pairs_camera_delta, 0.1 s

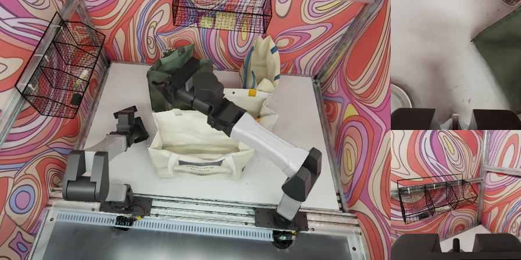R -113 -135 731, -83 -48 28, 56 -73 40, 9. L -220 28 1051, 15 -20 97, 93 -31 -20, 8. Camera 961, 1 -48 -88

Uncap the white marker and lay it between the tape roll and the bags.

R: rotation rx=+0.0 ry=+0.0 rz=+0.1 grip=-9 | L: position x=+2 y=-9 z=+8 rotation rx=+3.1 ry=+0.4 rz=+2.0 grip=-8
